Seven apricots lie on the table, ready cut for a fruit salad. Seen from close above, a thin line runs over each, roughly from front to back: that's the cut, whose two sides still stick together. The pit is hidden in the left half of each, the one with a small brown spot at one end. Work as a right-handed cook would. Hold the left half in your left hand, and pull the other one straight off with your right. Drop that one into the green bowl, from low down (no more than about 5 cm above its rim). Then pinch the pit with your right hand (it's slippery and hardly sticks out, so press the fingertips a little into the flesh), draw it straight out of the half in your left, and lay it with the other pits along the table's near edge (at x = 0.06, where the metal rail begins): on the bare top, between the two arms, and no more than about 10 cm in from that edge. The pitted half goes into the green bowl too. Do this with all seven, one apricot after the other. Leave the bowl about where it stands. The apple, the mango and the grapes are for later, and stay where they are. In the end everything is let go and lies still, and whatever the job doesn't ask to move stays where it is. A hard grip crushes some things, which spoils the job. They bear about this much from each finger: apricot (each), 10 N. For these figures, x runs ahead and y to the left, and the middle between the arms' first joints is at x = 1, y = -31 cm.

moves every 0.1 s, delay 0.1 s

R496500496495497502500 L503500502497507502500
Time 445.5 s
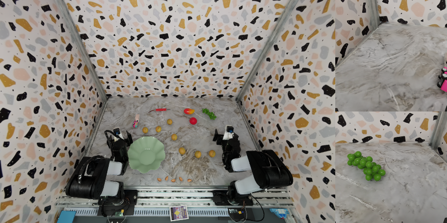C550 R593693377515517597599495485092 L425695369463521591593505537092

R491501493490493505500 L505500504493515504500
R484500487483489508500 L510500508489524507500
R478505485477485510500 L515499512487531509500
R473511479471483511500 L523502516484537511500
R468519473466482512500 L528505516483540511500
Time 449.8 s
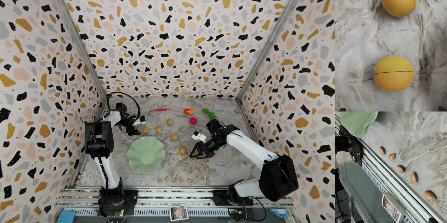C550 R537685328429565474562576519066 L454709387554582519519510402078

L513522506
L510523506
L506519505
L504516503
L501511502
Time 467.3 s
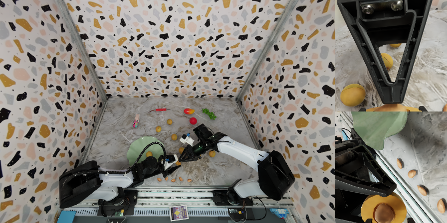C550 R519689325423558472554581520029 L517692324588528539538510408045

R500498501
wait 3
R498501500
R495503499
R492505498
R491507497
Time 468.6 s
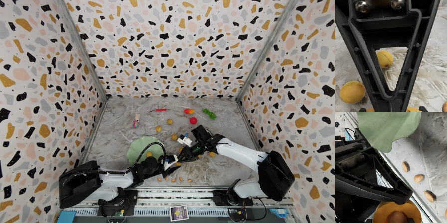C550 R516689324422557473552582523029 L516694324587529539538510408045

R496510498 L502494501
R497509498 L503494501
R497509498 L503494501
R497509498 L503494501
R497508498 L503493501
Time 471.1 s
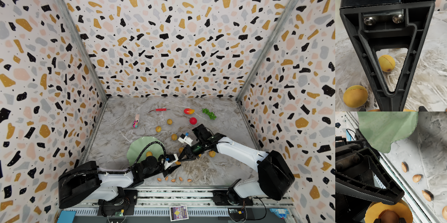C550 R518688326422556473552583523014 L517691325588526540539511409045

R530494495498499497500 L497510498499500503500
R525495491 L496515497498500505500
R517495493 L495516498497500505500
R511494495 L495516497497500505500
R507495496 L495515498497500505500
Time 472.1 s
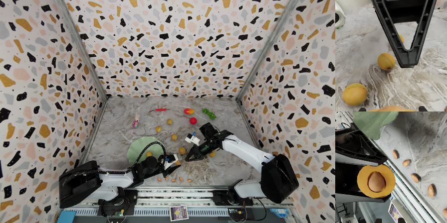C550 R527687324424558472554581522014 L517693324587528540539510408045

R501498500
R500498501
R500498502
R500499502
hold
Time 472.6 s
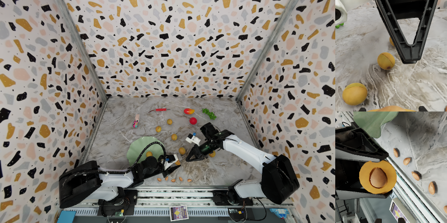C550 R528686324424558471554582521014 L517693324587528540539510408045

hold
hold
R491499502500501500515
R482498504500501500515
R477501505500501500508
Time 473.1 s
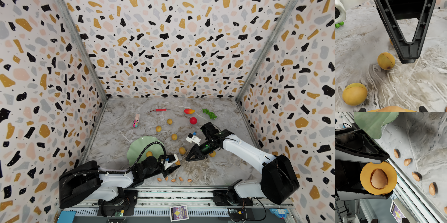C550 R527686325423558472554582521024 L517693324587528540539510408045

R475504504
R480511504
R484515503499502497500
R490514503500503497500
R495514502500503496500
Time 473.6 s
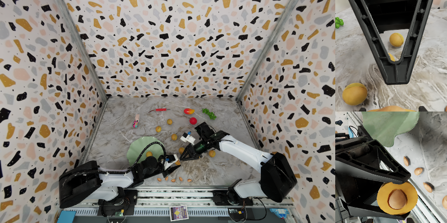C550 R520685325422556471551583522028 L517693324587528540539510408045

R498514502499502496500
R500514501499502496500
R500514500499501496500
R500514500499501496500
R500513499499501496500
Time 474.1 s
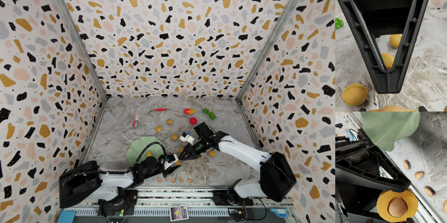C550 R519686326422556473552583522028 L517692324587528540539510408045

R501509499
R500504500
hold
hold
hold
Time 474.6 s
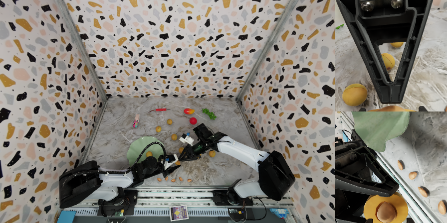C550 R519689326423558473555581521028 L517692324587528540539510408045

R498502499
R496503498
R494505497
R493506497 L500499500
R492506498 L502495501
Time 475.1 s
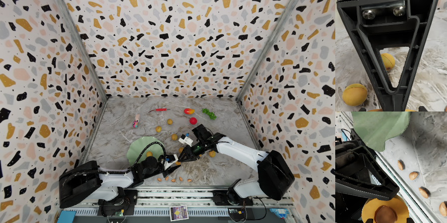C550 R518690325424559472555581521028 L517692324587528540539510408045

R492505499 L503492501
R492503500 L504488502
R492501500 L506483503
R494500501 L507481503
R495499501 L508480503502500497500
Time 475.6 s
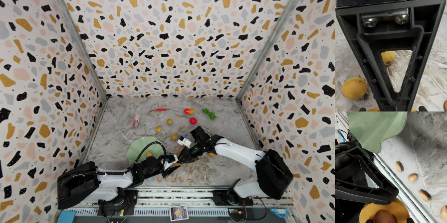C550 R516692324424559473556580520028 L516694324586532540539510408045

R496498501 L509480503503501496500
R496498500 L509479503503501495500
R496498500 L509479502503501495500
R496498500 L509479502503501495500
R496497500 L509479502503501494500
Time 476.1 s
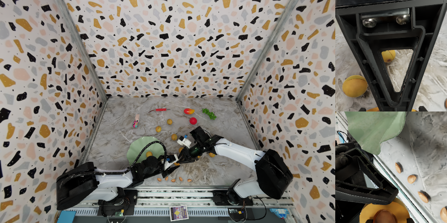C550 R516693324424560473556580519028 L516695324585534540539510409045

R496497500 L509479502504501494500
R496497499501498502500 L509479501504502493500
R496497499501498503500 L509479501504502493500
R496497499 L510468503507502487500
R496497499501498502500 L512458504510502481500
R496496499 L512458504510502482500
R495494498501498503500 L511458504510502482500
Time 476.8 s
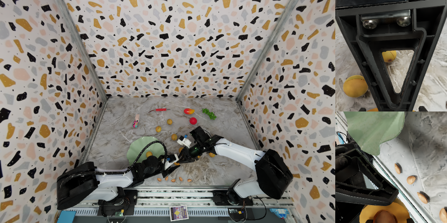C550 R516693324425560474557580520028 L516695325585534541540510409045

R495494498500498503500 L510458503509502483500
R495494498500498503500 L510458503509502483500
R495494498500498503486 L510459503509502483500
R495494498500498503486 L510459503509502484500
R495495498500498502491 L510458503509502483500
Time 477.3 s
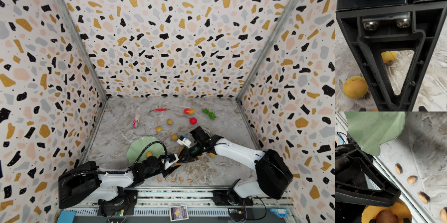C550 R516692325424560474556580520020 L516695325585533541540510409045

R496496498 L510458502509502483500
R496496498 L510458502509502484500
R496496498 L509458503509502484500
R496496498 L510458502509502484500
R496496498 L510458502509502484500
R496496498 L510458502509502484500
R496496498 L510458502509502484500
R496496498 L509458503509502484500
R496496498 L509458503509502484500
R496496498 L510458502509502484500
R496496498 L510458502509502484500
R497495498 L505476500506502490500
R498494498 L501493498502502495500
R504490500 L501493498502502495500
R510486503 L501492498502502495500
R517481505 L501492498503502495500
R521478506 L501494499502501496500
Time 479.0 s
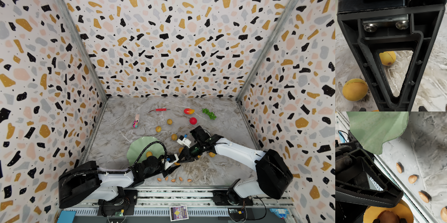C550 R516691324424559472555581520016 L517693325586531541540510409045

R527482504
R531488502 L497506498
R528492496 L497509498
R523493492 L495513498498500504500
R515493493 L495514499498499505500
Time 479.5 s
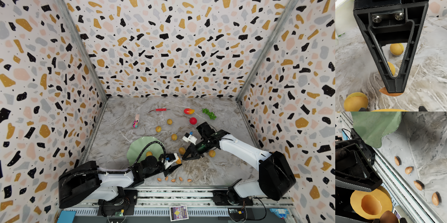C550 R524687326424559472555581520016 L518689325588524540539510408045

R511494494 L495513499498499504500
R508496494 L496511500499499504500
R507495495 L497509500499499503500
R506495496 L498506501
R506495496 L499504501
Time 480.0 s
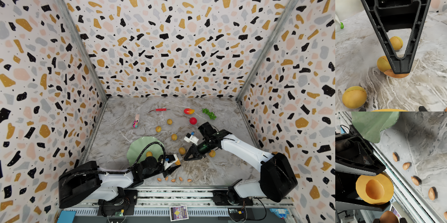C550 R526687326424559472555581522016 L517692324588527540539510408045

R504495497 L500502501
R502497497
R501498498
hold
hold
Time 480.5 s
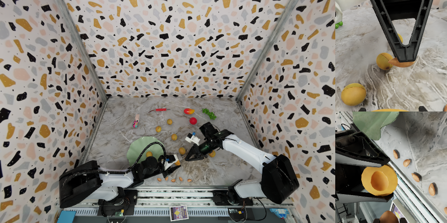C550 R527686325424559472555581521016 L517693324587528540538510408045

hold
hold
hold
L493495503498499502500
L485492505496497505500
R505506497505503495500 L472488508493495508500
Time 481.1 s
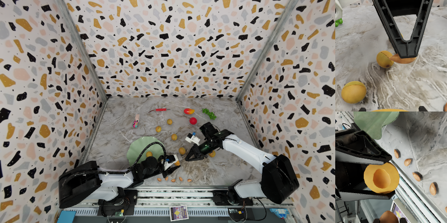C550 R527686325424558471555581521016 L516693324586530540539510408045

R511513493509505489500 L463486512490493511500
R514524490515509480500 L452499514484492518500
R514534492519512473500 L444513511479492524500
R513542495521514469500 L439527508475492527500
R514545502523518468500 L437532503473492527500
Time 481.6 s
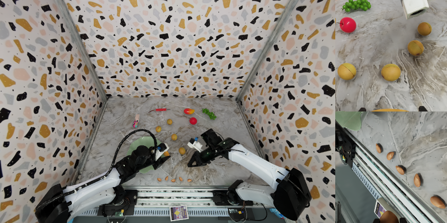C550 R531692317433573482567568529016 L499685334574544550552508415045

R515547507525520468500 L438533501472493526500
R515546510527522469500 L439530500473493525500
R513541515523520478500 L446530499476495521500
R510536520518517486500 L453531496479496519500
R506530523513515493500 L467533493484499513500
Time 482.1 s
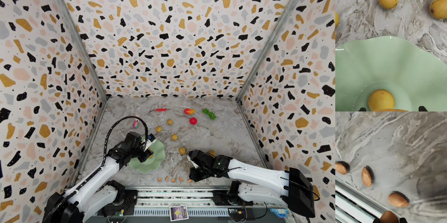C550 R536710310464593505588533534016 L475696341546578542566502425045

R500524520510510497500 L480528494490500508500
R496512516509507500500 L489521497494501505500
R495504513508505501500 L492519497496500503500
R495499511507504501514 L495512499498500502513
R497500510506503500514 L497505500500499500513
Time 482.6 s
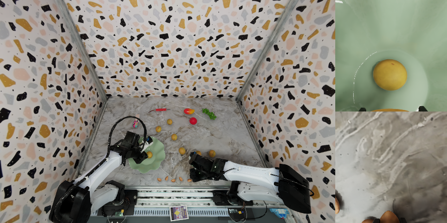C550 R538717313468594513592527528019 L468706340536588532566500425047

R499500509505503499509 L499502500500499500508
R499501508505503499500 L499502499
R500501506504502499500 L498502498
R500501504503502499500 L499502497
R501501503 L499502497
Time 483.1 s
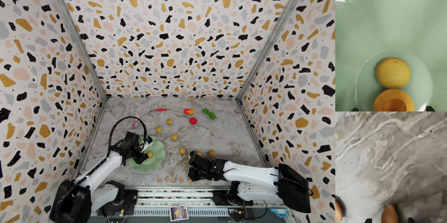C550 R537717315468593518592526528030 L467706340536587533566501425057

L499501498
hold
hold
hold
hold
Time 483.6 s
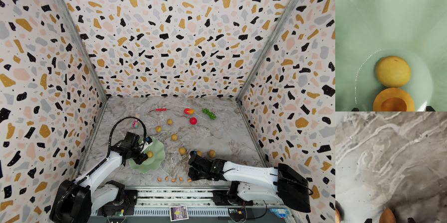C550 R537717316469593520593525527030 L467707340535588533567501425057

hold
hold
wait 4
R500489500498499502500 L501494503501504499500
R500477501496498503500 L502490507501507499500
R498453504492496509500 L503484513502512499500
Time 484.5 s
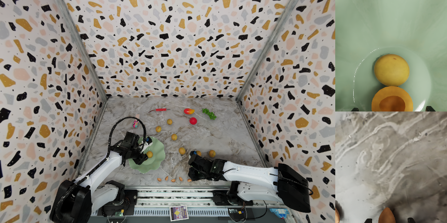C550 R538717316469593518593525527030 L467707340536588531566499425057

R494432508490494514500 L505478518503517499500
R494427511484489521518 L506479525504521499500
R497434509478484524518 L506482527504524499500
R499446506474481526527 L507486532504527499500
R494451502473478529518 L507488535504529498500
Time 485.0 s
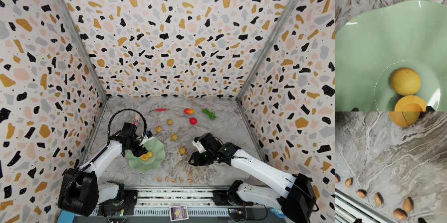C550 R537694326451587507586547521051 L467700349542587526553500415057

R491460495477478528509 L508490537505530498508
R490466492482481526500 L508492537505530498507
R491474487489486520500 L508494536505531498507
R493478488495491514500 L507495537504531497500
R494481491498495510500 L506496536503530497506
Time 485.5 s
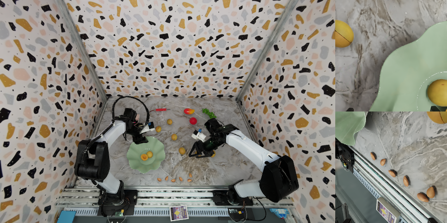C550 R536686329433571477568571519064 L469697367550585515523504403066

R495484495499497508500 L506498534503530497500
R495485497500498507500 L507500531502530497509
R496486498500498506500 L507501529501530497507
R497488499500499505500 L507504527499529497500
R498491499500500503500 L507506523498528497500
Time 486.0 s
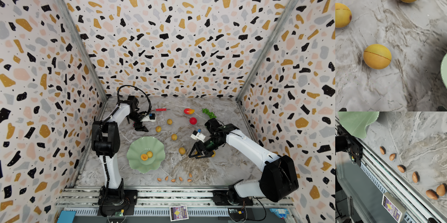C550 R535683328430567474564575520064 L470696387555583504490511401077

R500496499 L508510514497524498500
R500498499 L509513505496521498500
L510516495494517498500
L512518492494514498500
L512518490494510498500
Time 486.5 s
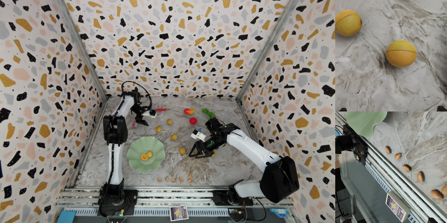C550 R535681327428565474562576520064 L471699398555583494467515407077

L513516491495509498500
L512511492496506498500
L510508493497505498500
L509507493496504498500
L509507493496503498500
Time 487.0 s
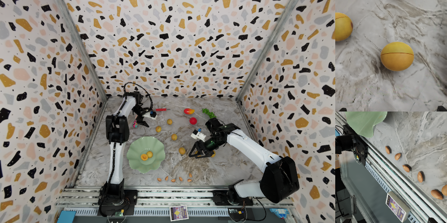C550 R535681327428565474562576520064 L472702397555583490462514408077

L508507493496503498500
L508507493496503499500
L507507493496503499500
L505505495497502499500
L502501498
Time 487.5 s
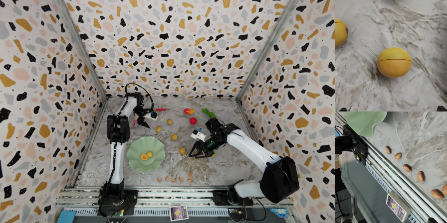C550 R535681327428565474562576519064 L474703396555582486460512409077

L500498500
L499498501
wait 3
L503504499
L507509498
L511517497
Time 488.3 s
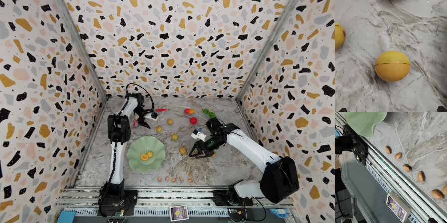C550 R535681327428565474562576519064 L475704395556581485459511409077

L516520497
L519519499
L519517501503499500500
L517514503504498500500
L515512504504498500500
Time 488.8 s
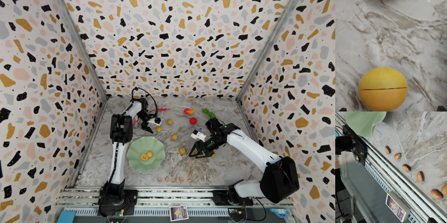C550 R535681327429565474562576519064 L480714392555581481458508410077

L512509504504498500500
L509505505504498499500
L506502504503498499500
L503499503503498500500
L502497503
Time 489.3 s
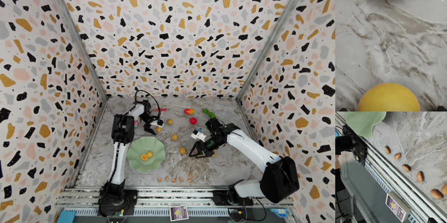C550 R535681327429565474562576520064 L484718392555582483458509410077

L502496502
L502495502
L502495501
L502496501
L502496501
